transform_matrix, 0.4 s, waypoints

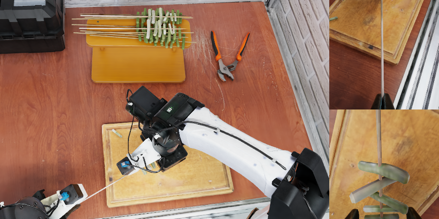R 207 -81 110, -3 4 -100, 86 50 -1, 51. L 89 123 104, 35 -61 -71, -87 -49 0, 1. Camera -4 -5 872, 40 -11 -91, -5 -99 10
right matrix: -0.503 0.864 -0.029 0.207 0.863 0.504 0.037 -0.081 0.046 -0.006 -0.999 0.110; gripper: 0.051
left matrix: 0.349 -0.870 0.349 0.089 -0.616 -0.494 -0.614 0.123 0.706 0.000 -0.708 0.104; gripper: 0.001

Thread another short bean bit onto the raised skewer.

right matrix: -0.503 0.864 -0.026 0.211 0.864 0.503 0.027 -0.091 0.036 -0.009 -0.999 0.130; gripper: 0.053
left matrix: 0.349 -0.870 0.349 0.089 -0.613 -0.493 -0.617 0.123 0.709 0.001 -0.706 0.106; gripper: 0.000
